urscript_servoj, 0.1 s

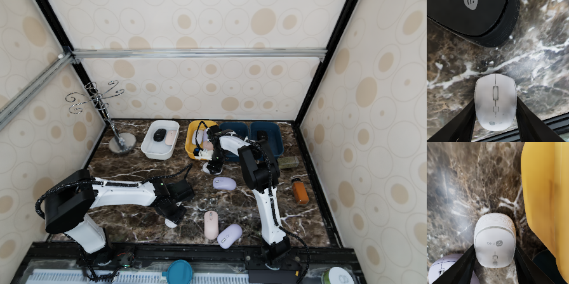R joints 26 126 94 -49 -8 -48, 393 -83 24, 6 20 -98, 97 -26 1, 58. L joints -59 95 49 -39 -3 -31, 152 75 18, 9 -5 -100, -45 -89 0, 58. Camera -167 -97 858, 66 2 -75, 2 -100 0
servoj([0.4518, 2.2019, 1.6391, -0.8573, -0.1463, -0.8386]) # right
rq_move(96) # right
servoj([-1.0259, 1.6568, 0.8475, -0.6806, -0.0451, -0.5399]) # left
rq_move(95) # left

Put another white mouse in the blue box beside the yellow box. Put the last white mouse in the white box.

rq_move(132) # right
servoj([-1.0272, 1.6559, 0.8570, -0.6971, -0.0501, -0.5417]) # left
rq_move(130) # left
